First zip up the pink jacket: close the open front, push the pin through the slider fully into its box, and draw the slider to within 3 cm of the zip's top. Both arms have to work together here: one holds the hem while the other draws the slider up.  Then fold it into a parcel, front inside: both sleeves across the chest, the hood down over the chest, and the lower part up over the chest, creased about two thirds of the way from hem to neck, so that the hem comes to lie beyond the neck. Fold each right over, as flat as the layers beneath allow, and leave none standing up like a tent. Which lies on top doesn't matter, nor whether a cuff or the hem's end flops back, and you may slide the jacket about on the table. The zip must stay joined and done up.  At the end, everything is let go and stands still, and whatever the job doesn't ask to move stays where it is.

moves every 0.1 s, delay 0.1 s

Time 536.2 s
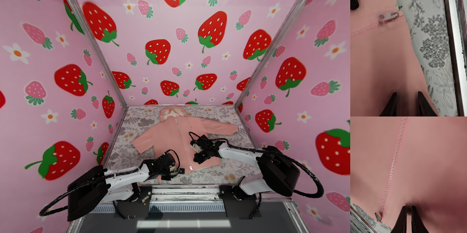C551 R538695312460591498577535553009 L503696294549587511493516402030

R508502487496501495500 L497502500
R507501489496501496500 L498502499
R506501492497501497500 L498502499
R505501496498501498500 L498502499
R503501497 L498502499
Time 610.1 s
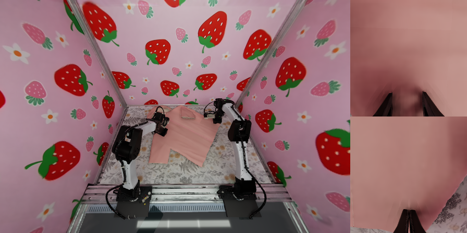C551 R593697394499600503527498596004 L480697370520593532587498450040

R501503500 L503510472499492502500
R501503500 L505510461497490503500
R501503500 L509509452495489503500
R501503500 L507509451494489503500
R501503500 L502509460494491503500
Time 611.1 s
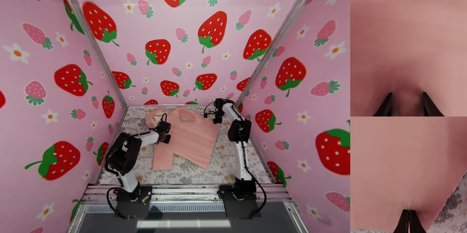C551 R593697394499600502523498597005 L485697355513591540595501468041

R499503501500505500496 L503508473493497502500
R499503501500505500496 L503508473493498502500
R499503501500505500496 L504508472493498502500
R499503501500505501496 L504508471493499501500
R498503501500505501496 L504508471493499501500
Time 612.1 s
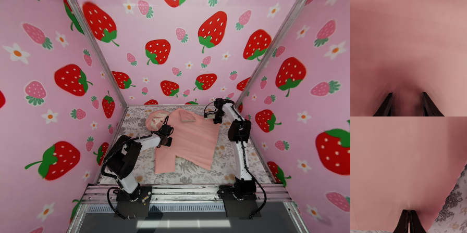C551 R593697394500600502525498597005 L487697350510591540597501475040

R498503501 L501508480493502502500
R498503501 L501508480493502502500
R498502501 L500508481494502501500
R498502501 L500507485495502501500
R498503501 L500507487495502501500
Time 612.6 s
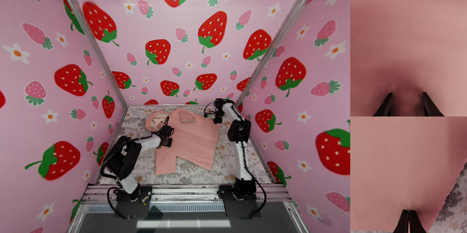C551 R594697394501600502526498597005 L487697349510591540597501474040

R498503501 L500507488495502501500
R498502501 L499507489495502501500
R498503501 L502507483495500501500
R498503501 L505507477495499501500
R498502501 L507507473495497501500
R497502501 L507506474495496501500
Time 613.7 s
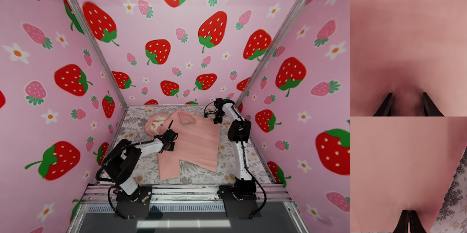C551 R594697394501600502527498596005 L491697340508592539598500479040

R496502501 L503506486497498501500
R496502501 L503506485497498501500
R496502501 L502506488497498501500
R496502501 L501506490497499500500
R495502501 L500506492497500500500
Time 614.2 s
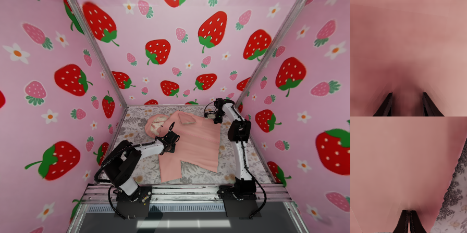C551 R594697394501600502527498596005 L492697338506592539598501483040

R495502501 L500506493497501500500
R495502501 L500506493497501500500
R496502501 L500506493497501500500
R496503501 L500506493497501501500
R496502501 L500506493497501501500
R496502501501500501521 L500506493497501501500
R496502501501500501521 L500506493497501500500
R496502500500499501517 L499506494497501501500
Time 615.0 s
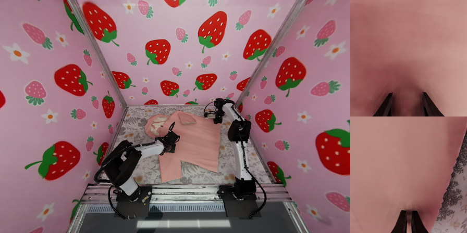C551 R595697396502600505531495595023 L493697338506592539599500483040

R493502494497496502500 L499506494497501501500
R493502493497495501500 L499506494497501501500
R493502493497494501500 L499506494497501501500
R493502493497494501500 L499506494497501501500
R493502493497494501500 L499506494497501501500
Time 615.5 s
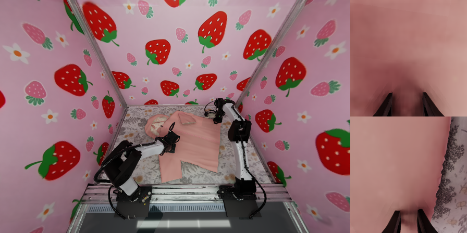C551 R595697396502600505533495594023 L493697338506592539599500483040

R493502493497494501500 L499506494497501501500
R493502493497494501500 L499506494497501501500
R493502493497493501500 L499506494497501501500
R493502493497493501500 L499506494497501501500
R493502493497493501500 L499506494497501501500
R493502493497493501500 L499506494497501501500
R493497493498493501500 L499491497497501501500
R493492492500493501500 L499476499497501501500
R493488492501493501500 L499462501497501501500
R493488492501493501500 L500463508
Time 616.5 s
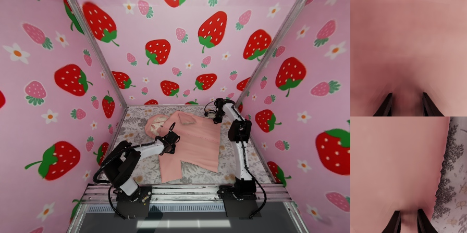C551 R595697396502600506534493594023 L492694334506595531598500481040

R493480493502493501500 L495458521509504497500
R493473493503493501500 L487459529515508496500
R488466483504496505500 L482455536519511496500
R483459474504499509500 L480452540522512495500
R479454469504501511500 L480464546521513495505
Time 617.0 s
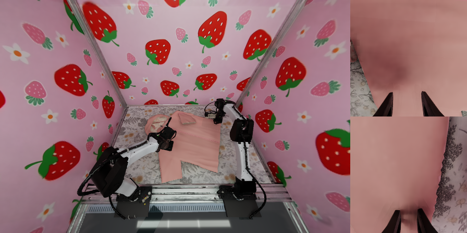C551 R594697392500600506536494593023 L488682338513592538596498473040

R478449477507501512500 L478476551520513495505
R478447484509501512500 L478484553518512495500
R471450481510501512500 L479486554518513495507
R464456475510501511500 L480486556518514494507
R459460472510501510500 L480487556518514495500
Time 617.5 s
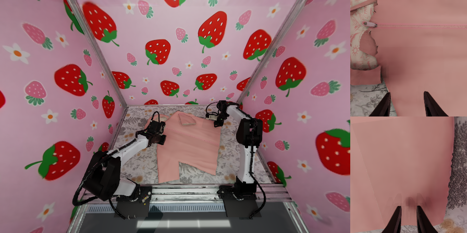C551 R590691381490599507547498588023 L478680350524586545592494461050

R454460474511501510500 L479485557519513495507
R451460476513501510500 L479480559520513494506
R454461476513502510500 L479476562522513494500
R456462475512503510500 L477475564523513494506
R456463476512503510500 L476476562523513495506
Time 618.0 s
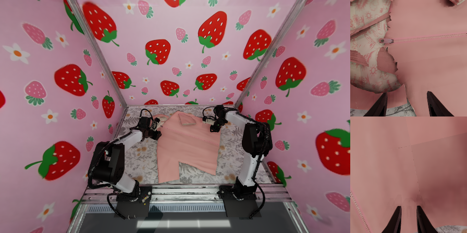C551 R575688367484598513556498583023 L467683364538580547585489449060

R456465476512503510500 L476477560522513496500
R456466474512502510500 L474477559522513496507
R457466474512503510500 L473477559522513496507
R458466474512503511500 L471479556521512496500
R458467474512503511500 L470480555520512496506
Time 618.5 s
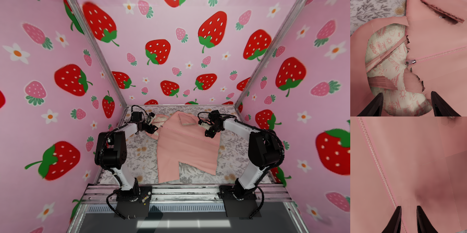C551 R561685355478595520564498577023 L458682380551570550577489438069

R458468474512504511500 L470482553520513497506
R459469474511504510500 L470483550519512497500
R461469475512504510500 L477485535515509498500
R462470475512505509500 L485487521512506500500
R464470475512505509500 L491487513510504501500
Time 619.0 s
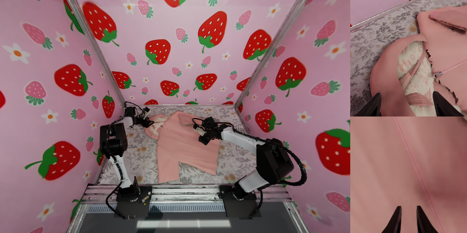C551 R549683344473593526570500571023 L452681391559562551571491430073

R463470475512506509500 L492487513510502501500
R464470475512506510500 L491487515509501501500
R465471476512506510500 L490487515509501502500
R465474476514508510512 L490488515509500502500
R465478477516510509512 L491492511507499502500
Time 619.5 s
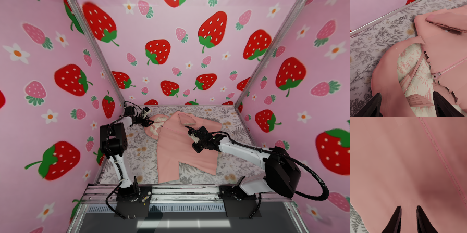C551 R535682331470589533576502565028 L451679393560560553569495427073

R465480477517511509508 L495498506504499501500
R465480480518512509512 L498500503
R465479482518513510512
R466481482518514509507
R467485481517514508512
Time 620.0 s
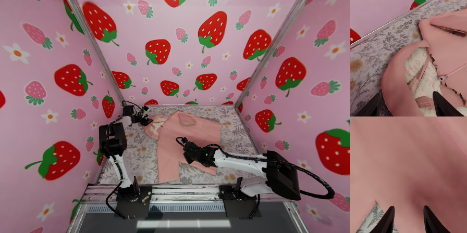C551 R520684317472582549584497553045 L450678395560558556569498428073

R468485480517515508512
R465480482517515510508
R462475483518515512512
R462474482518514512512
R466475482517513510507
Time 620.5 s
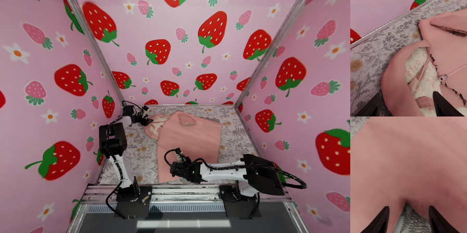C551 R507688306477573564592496538062 L450678395560558556569498428073

R478475488514510507500
R484475491512509506512
R489476492511508504512
R487477490511506503507
R488478488510504501500
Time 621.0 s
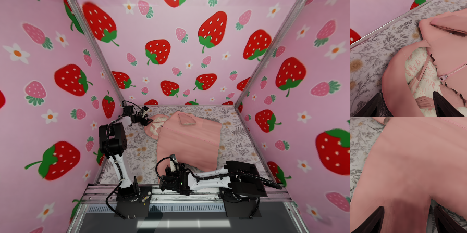C551 R499688301481567572596499527071 L450678395560558556569498428073

R492478491509503501500
R494477494509502500500
R495477494509501500500
R495477494508500499500
R494477493508499499500
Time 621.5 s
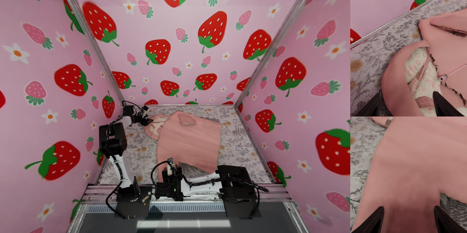C551 R496689299484564575598500521071 L450678395560558556569498428073

R494476493508499499500
R496476495508498499500
R498476496507498498500
R499476498506497498500
R499476498506497498500
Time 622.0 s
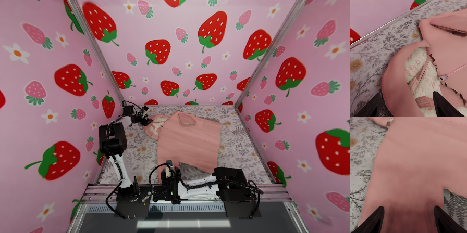C551 R495689297485562577598501518071 L450678395560558555569498428073

R499476498506496498500
R499476498506496498500
R498478498505496498500
R498480499504497499500
R498483500502498501500
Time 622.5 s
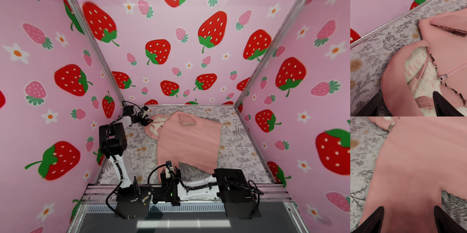C551 R495686297485559579598497521071 L450678395560558555569498428073

R499487501
R499494500
hold
R500504500
R500504500
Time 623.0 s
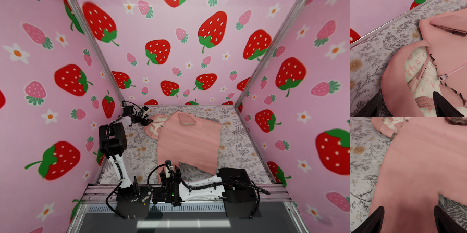C551 R495683297483558580598498522072 L450678395560558555569498428073

R500504500
R500504500
R500504500
R500503500
R500503500
R500503500
R500503500
R500503500
R501503500
R501503500
R501503500
R494514496500504499500
R488523493500507499500
R485528492500508499500
R490522492500507499500
R498515494501505499500
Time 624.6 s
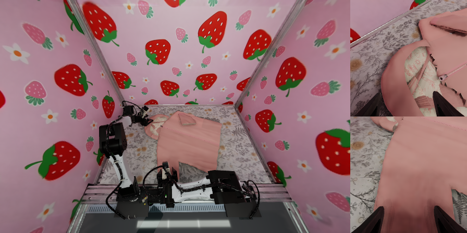C551 R489692295489559580599498515072 L450678395560558555569498428073

R500511497501503500500
R502511498
R502509498
R502509498
R502511498
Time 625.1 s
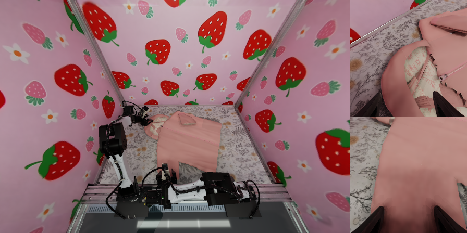C551 R489694295490559580599499513072 L450678395559558555569498428073

R502513498
R503515498
R504515498
R504512499
R505512499
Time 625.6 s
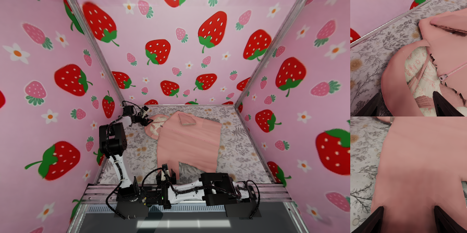C551 R489695295489559580599500513072 L450678395559558555569498428073

R505513499
R505512498
R505513498
R505512499
R505512499
R505512499
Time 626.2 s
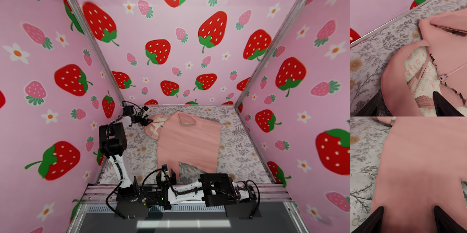C551 R489695295489556582599499514072 L450678395559558555569498428073

R505512499498501498500
R505512499498501498500
R505512499498501498500
R505512498497501498494
R504512498497501498494
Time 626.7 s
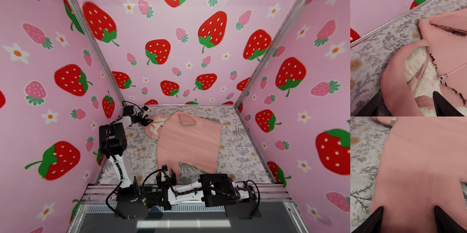C551 R489695295489556582599499514071 L450678395559558555569498428073

R504512498497501498495
R504511498496501498500
R504511498496501498500
R503511498496501498500
R503511498496501498490
R503511498496501499490
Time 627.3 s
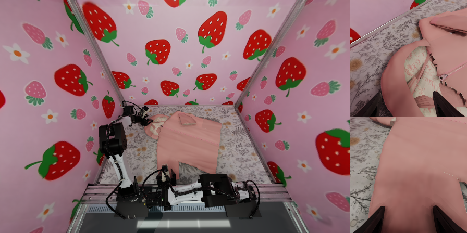C551 R489696295490555583599498513065 L450678395559558555569498428073

R502511497496500499493
R500511497495500500500
R501511497495500500500
R501511497495500500500
R500511496495500500489
R500511496495500500489
R501511497495500499493
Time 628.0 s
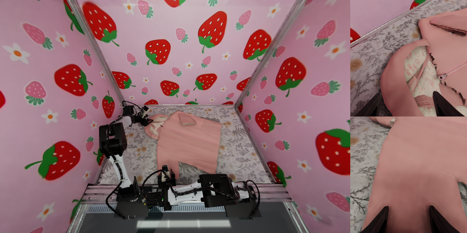C551 R489696295489555583599499514052 L450678395559558555569498428073

R502510497495500499500
R503508498497500498500
R503507498497500498500
R503507498497500498490
R503507498497500498490
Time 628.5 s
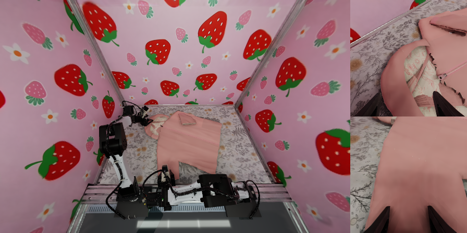C551 R489697294489556582599500514047 L450678395559558555569498428073

R503507497497500498493
R504506498497500497500
R504506498498500497500
R504506498498500497500
R504506498498500497489
R504506498498500497489
R505506498497500497493
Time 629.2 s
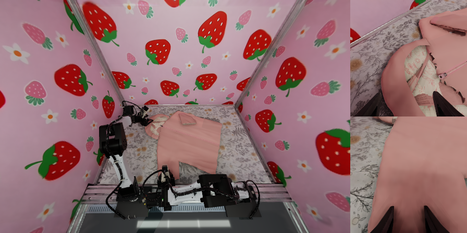C551 R488697294488556582599501514039 L450678395559558555569498428073

R505506498498500496495
R505506499498500496495
R505506499498500497495
R505506499498500497488
R505506498498500496490
R505506498498500497490
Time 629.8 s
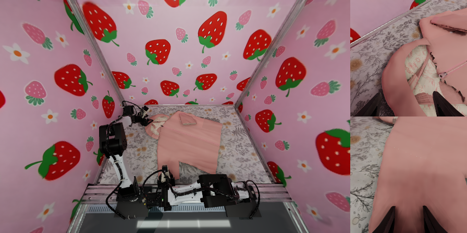C551 R488697294488556582599502513037 L450678395559558555569498428073

R505506498498500496490
R505506499498500496490
R505506499498499496490
R505506499498499495490
R505506498498499495490
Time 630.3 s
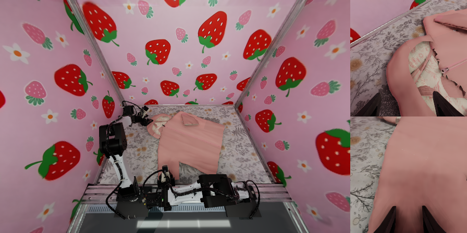C551 R488697294488556582599502513036 L450678395559558555569498428073

R505506498498499495490
R505506498498499495490
R505506498498499495490
R505506499498499495490
R505506499498499496490
R505506498498499495490
R505506498498499495490
R505506498498499495490
R505506499498499495490
R505506499498499495490
R504505499498499495490
R503503499498499495490
R502502499497499495490
R502500499498499496490
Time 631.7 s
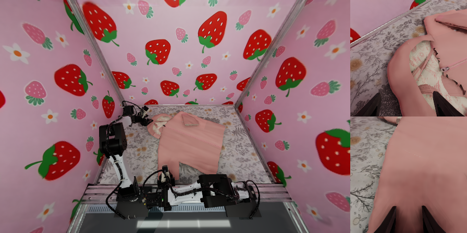C551 R488697294488556582599502513035 L450678395559558555569498428073

R501499500498499495490
R501498500498499495490
R501498500498499495490
R502498501499499496470
R501498500500499497473
